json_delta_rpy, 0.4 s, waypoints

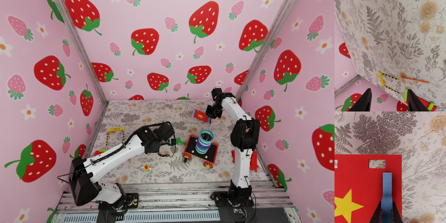R 482 -263 114, 23 6 -97, -39 -91 -14, 12. L 247 131 202, 56 13 -82, -83 3 -56, 47. Camera -132 66 863, 67 -2 -74, -2 -100 1

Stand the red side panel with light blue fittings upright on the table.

{"right": {"position": {"x": -85.1, "y": 135.5, "z": 58.2}, "rotation": {"roll": 17.9, "pitch": 19.9, "yaw": -10.3}, "grip": 0.00}, "left": {"position": {"x": 0.5, "y": -42.9, "z": 10.3}, "rotation": {"roll": 24.7, "pitch": -1.7, "yaw": -20.7}, "grip": 0.40}}
